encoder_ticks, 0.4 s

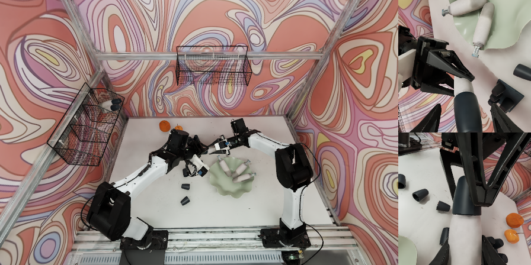R joints 22 118 85 -25 -67 -86, 369 6 156, -14 93 -33, 83 29 47, 33. L joints -29 84 59 -14 21 117, 339 46 189, 46 -66 -59, -19 58 -79, 61. Camera -119 65 896, 63 0 -78, -1 -100 -1
2294,3391,3015,1767,1285,1069,33,1716,3006,2718,1893,2282,3378,61

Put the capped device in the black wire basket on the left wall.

2294,3391,3015,1767,1285,1069,0,1705,3071,2763,1893,2279,3359,48
